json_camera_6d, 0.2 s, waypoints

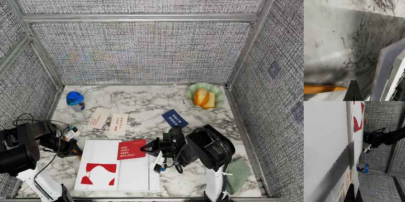R -43 236 863, -97 12 19, -22 -64 -74, 1. L -362 267 899, 62 52 59, 79 -41 -47, 0. Camera 888, 0 -64 -77
{"right": {"position": [-0.043, 0.236, 0.863], "rotation": [-0.033, 0.762, -0.647, -0.223, -0.636, -0.738], "gripper": 0.001}, "left": {"position": [-0.362, 0.267, 0.899], "rotation": [0.004, -0.753, 0.659, 0.786, -0.405, -0.467], "gripper": 0.000}}

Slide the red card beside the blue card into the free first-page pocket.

{"right": {"position": [-0.044, 0.241, 0.867], "rotation": [-0.050, 0.765, -0.642, -0.219, -0.636, -0.740], "gripper": 0.000}, "left": {"position": [-0.344, 0.262, 0.896], "rotation": [-0.007, -0.765, 0.644, 0.764, -0.419, -0.491], "gripper": 0.000}}
